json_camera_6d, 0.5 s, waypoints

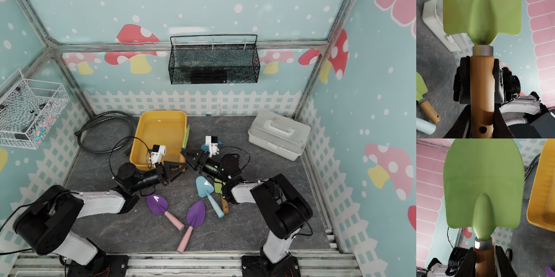R -86 57 801, -89 -43 17, -3 41 91, 22. L -91 106 779, 95 -29 14, 1 -41 -91, 22. Camera 887, 0 -62 -78
{"right": {"position": [-0.086, 0.057, 0.801], "rotation": [0.457, -0.807, 0.374, -0.026, 0.408, 0.913], "gripper": 0.022}, "left": {"position": [-0.091, 0.106, 0.779], "rotation": [-0.327, -0.863, 0.385, 0.009, -0.410, -0.912], "gripper": 0.022}}

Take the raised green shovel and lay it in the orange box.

{"right": {"position": [-0.086, 0.059, 0.803], "rotation": [0.453, -0.807, 0.378, -0.019, 0.416, 0.909], "gripper": 0.056}, "left": {"position": [-0.091, 0.104, 0.781], "rotation": [-0.338, -0.861, 0.381, 0.012, -0.408, -0.913], "gripper": 0.000}}
